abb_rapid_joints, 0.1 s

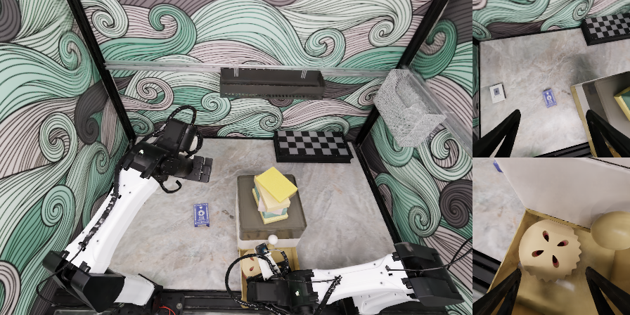R joints 91 80 41 -36 34 62, 87 -42 63, 55 24 -80, 42 -91 2, 92. L joints -25 80 95 -70 -6 -12, 311 181 305, 58 -16 -80, -20 -98 4, 92. Camera -144 60 877, 66 -1 -75, 2 -100 2
T_ROB_R: MoveAbsJ [90.9,80.3,41.3,-35.7,33.5,62.0], vmax, fine, tool0;
T_ROB_R: g_MoveTo 91.6;
T_ROB_L: MoveAbsJ [-24.6,79.8,95.2,-69.6,-5.7,-12.0], vmax, fine, tool0;
T_ROB_L: g_MoveTo 91.6;

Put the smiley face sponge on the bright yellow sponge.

T_ROB_R: MoveAbsJ [90.3,82.0,40.4,-31.8,31.7,60.6], vmax, fine, tool0;
T_ROB_R: g_MoveTo 92.4;
T_ROB_L: g_MoveTo 92.4;
